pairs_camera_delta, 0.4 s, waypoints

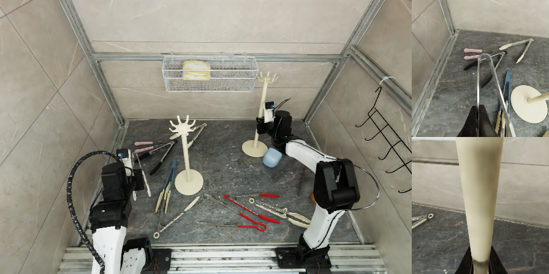R 266 -89 960, -24 -48 85, 97 -17 18, 18. L -270 128 722, -13 -27 95, 99 -11 11, 3. Camera 886, 1 -64 -77

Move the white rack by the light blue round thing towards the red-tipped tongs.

R: position x=-1 y=-46 z=-55 rotation rx=+10.8 ry=-1.7 rz=+0.9 grip=-18 | L: position x=+0 y=+0 z=+0 grip=-3
